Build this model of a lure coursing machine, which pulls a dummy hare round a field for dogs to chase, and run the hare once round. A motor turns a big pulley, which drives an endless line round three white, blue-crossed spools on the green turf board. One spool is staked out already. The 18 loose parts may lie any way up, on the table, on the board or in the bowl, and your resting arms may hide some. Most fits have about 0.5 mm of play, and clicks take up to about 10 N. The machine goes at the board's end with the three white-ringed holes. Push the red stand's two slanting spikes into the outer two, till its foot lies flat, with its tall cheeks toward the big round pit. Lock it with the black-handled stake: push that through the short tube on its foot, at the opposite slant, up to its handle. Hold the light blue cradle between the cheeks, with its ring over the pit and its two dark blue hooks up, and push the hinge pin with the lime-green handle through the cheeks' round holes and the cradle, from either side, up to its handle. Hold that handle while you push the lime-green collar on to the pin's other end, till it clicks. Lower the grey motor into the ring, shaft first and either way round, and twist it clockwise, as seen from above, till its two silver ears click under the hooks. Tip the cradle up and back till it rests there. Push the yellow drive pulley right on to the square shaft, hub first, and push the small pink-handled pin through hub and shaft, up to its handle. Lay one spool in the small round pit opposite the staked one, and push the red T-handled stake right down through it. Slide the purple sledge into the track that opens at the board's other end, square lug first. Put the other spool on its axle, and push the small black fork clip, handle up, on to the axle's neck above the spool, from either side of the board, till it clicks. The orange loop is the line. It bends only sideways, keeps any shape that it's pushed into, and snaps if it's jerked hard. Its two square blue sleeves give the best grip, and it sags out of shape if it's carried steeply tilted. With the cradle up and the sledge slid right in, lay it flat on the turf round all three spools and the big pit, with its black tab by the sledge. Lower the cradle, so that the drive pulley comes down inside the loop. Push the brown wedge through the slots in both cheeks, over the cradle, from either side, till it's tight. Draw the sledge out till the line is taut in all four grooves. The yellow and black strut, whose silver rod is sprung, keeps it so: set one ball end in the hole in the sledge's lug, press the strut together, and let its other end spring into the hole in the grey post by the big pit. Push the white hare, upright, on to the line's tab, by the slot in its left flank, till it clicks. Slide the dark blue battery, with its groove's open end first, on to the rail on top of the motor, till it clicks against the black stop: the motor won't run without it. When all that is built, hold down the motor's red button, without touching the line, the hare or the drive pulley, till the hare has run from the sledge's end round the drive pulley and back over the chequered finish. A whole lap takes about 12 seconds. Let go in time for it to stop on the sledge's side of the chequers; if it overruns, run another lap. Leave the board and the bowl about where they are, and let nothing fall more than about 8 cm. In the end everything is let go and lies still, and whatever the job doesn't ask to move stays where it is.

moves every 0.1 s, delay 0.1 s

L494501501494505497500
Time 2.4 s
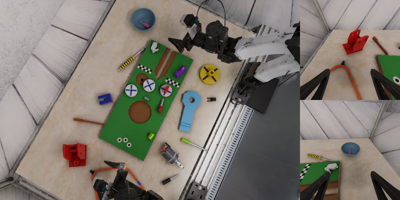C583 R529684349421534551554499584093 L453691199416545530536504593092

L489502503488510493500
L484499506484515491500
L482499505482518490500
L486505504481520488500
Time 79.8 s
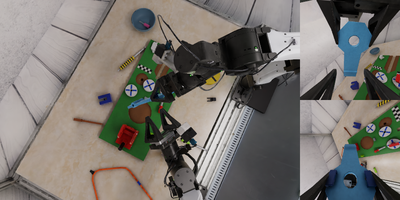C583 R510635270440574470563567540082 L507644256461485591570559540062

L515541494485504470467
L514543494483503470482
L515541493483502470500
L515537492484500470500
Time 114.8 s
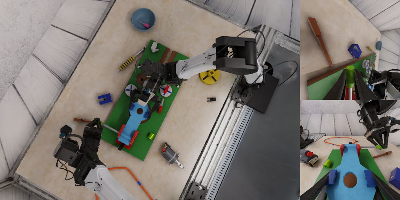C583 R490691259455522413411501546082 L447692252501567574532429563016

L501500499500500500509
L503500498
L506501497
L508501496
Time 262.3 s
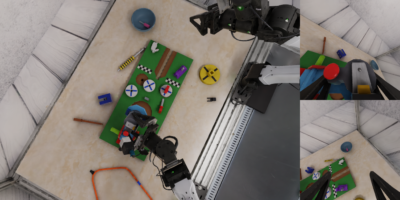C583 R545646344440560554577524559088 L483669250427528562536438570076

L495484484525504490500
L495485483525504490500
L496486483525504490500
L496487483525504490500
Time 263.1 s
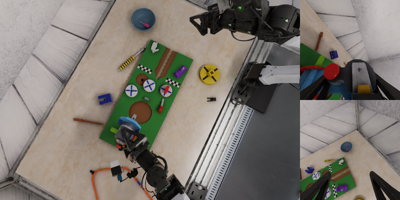C583 R545646344440560554577524559088 L477664239430514570518409536076

L497492482522504493500
L497493483521504494500
L498495485520504494500
L499495486519505495500
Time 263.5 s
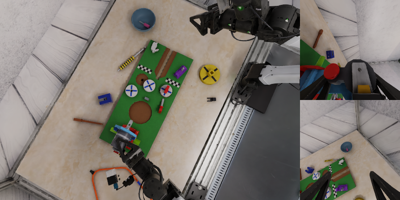C583 R545646344440560554577524559088 L474664233431507572508402517076

L499496487517504496500
L500496488515504497500
L501497490514504498500
L502498490512504498500
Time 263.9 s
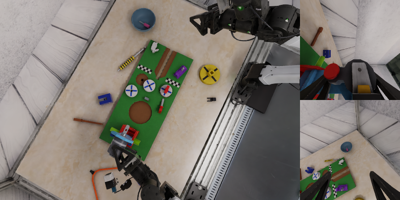C583 R545646344440560554577524559088 L472665229431501573500400501076

L503498491511504499500
L503498492510504499500
L503498493509504500500
L504498494508504500500
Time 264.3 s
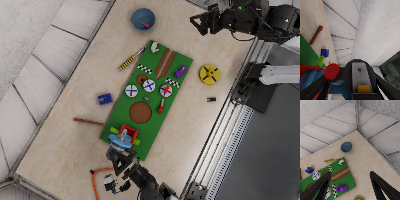C583 R545646344440560554577524559088 L471666226431497572495401491076

L504499494506503500500
L504501494505503500500
L505500496503503501500
L506499498502504502500
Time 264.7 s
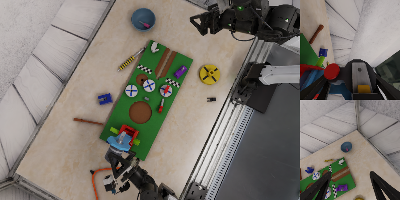C583 R545646344440560554577524559088 L470667224431494572491402484076

L506498499500503503500
L506498499500503503500
L506498499500503503500
L506498499500503503500
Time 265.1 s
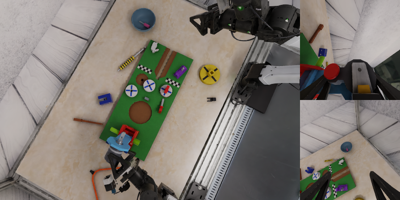C583 R545646344440560554577524559088 L470667224431494572491402483076

L506498499500503503500
L504497500499503503500
L503497500499502503500
L503497501
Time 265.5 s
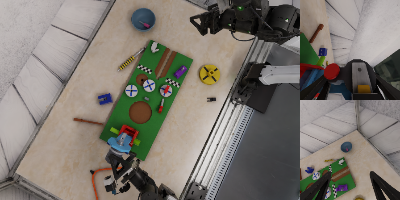C583 R545646344440560554577524559088 L470668224431493572492402483076

L503498501
L502498501
L502498501
L501498501
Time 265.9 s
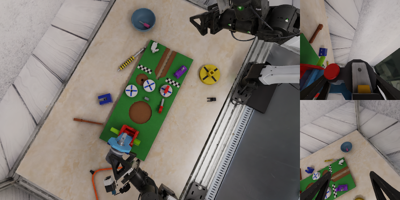C583 R545646344440560554577524559088 L470667223432493573493402484076

L501498501
L501498501
L501498501
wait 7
L500499500
L500500500
L500500500500500500514
L500500500500500500513
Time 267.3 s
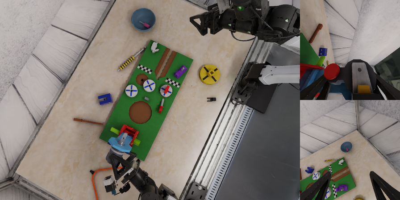C583 R545646344440560554577524559088 L471667224433493573493402484079

L499500499500499500508
L497503498
L497505498
L497505498
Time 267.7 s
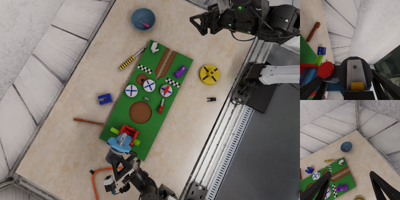C583 R545646344440560554577524559088 L471666224434491574495402484089

L497505498
L497504499
L498504499
L498505499
L498504499
L498504499
L499504500
L500504500
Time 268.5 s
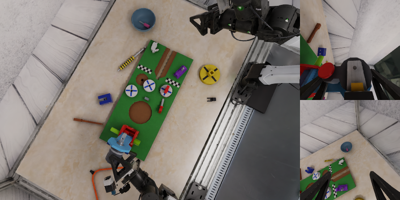C583 R545646344440560554577524559088 L471666224433491573495402483089

L500503501
L501502501
L501502501
L501502501
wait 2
